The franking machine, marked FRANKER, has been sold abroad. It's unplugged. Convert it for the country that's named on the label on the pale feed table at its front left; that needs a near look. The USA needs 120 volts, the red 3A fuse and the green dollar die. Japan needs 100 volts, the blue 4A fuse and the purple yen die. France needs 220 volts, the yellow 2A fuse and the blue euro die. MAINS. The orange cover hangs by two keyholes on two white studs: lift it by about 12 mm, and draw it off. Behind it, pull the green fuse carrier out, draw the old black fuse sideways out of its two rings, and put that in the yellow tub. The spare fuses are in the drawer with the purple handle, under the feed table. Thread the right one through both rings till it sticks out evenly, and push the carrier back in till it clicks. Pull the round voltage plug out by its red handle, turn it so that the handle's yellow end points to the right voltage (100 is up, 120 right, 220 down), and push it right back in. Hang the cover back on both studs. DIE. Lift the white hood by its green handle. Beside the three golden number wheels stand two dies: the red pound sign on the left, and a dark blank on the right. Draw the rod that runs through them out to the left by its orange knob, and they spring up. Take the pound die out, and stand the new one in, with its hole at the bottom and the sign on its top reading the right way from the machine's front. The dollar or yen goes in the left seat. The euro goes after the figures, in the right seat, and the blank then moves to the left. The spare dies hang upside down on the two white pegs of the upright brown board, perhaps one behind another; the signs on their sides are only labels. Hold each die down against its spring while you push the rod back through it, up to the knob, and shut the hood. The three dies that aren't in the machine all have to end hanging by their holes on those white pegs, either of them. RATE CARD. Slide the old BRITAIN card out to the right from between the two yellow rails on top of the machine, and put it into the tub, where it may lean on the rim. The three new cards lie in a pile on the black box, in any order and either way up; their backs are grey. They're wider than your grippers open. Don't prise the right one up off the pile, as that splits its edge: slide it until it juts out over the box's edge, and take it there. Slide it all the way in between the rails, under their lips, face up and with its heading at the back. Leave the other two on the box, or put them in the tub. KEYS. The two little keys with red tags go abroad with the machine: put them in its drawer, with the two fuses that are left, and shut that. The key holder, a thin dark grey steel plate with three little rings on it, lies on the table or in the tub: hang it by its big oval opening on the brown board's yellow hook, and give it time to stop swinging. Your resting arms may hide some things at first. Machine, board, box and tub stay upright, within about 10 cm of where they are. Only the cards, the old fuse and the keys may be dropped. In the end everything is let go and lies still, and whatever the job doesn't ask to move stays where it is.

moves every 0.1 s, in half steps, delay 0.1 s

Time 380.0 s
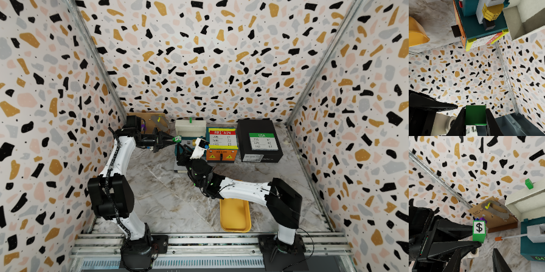C551 R475655361451498587560572535036 L466659371591535525484474595022

R490500526499502502500 L499504502
R491502532 L499504502
R491502532 L499504502
R493504520 L499504502
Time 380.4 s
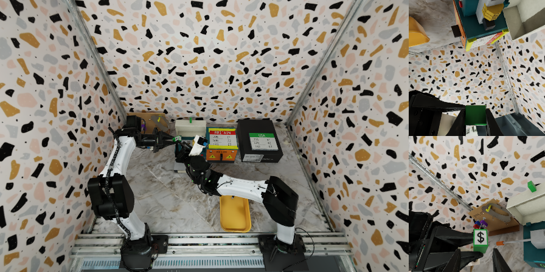C551 R474655365453497588560572535036 L466659371591535525484474595022

R494504516499500502500 L499504502
R494502513 L499504502
R494502516 L499504502
R494502519 L499504502
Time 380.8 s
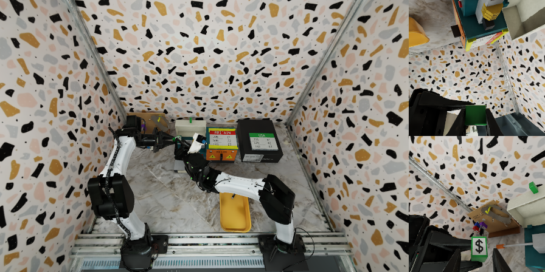C551 R473655368453497588560572535036 L466659371591535525484474595022

R494502519 L499504502
R494502516 L499504502
R498502509 L499504502
R499502504
